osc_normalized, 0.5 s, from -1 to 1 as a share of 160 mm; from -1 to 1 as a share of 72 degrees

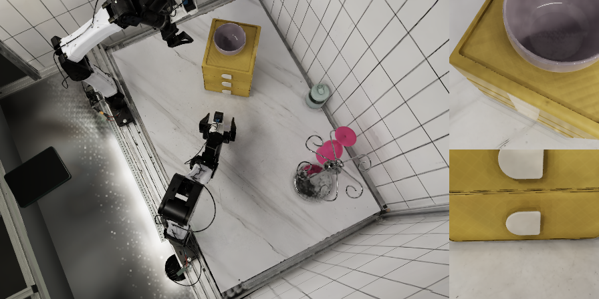R 342 25 98, 57 73 -36, 79 -62 -1, 92. L 346 281 355, 66 -11 -75, -18 -98 -1, 91. Camera 163 -364 1391, 10 20 -97, 89 -45 0

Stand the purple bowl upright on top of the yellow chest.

done
